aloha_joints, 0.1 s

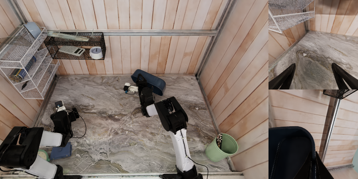R joints 24 130 70 71 16 -101, 564 -106 186, 98 13 17, -19 11 98, 5. L joints -2 91 18 52 -23 -7, 372 349 92, 88 34 -32, 36 -93 -1, 86. Camera -123 -61 883, 64 -1 -77, -1 -100 0
[-0.043, 1.580, 0.321, 0.914, -0.405, -0.125, 1.00, 0.427, 2.276, 1.230, 1.234, 0.276, -1.767, 0.06]

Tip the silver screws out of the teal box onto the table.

[-0.043, 1.580, 0.321, 0.914, -0.405, -0.125, 1.00, 0.411, 2.270, 1.283, 1.107, 0.286, -1.708, 0.00]
